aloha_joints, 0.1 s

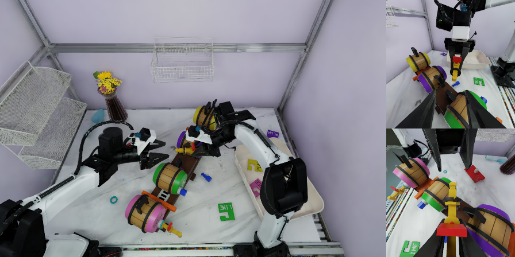R joints 18 102 91 -65 -50 -73, 315 -66 213, -8 78 -62, 99 12 1, 19. L joints -21 78 49 7 50 16, 302 46 243, 27 -93 -24, -96 -28 2, 52. Camera -126 -55 884, 64 -1 -77, -2 -100 0
[-0.369, 1.358, 0.851, 0.116, 0.867, 0.288, 0.54, 0.315, 1.772, 1.591, -1.127, -0.868, -1.266, 0.20]

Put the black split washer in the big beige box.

[-0.345, 1.327, 0.837, 0.059, 0.971, 0.348, 0.55, 0.352, 1.756, 1.562, -1.108, -0.900, -1.236, 0.00]
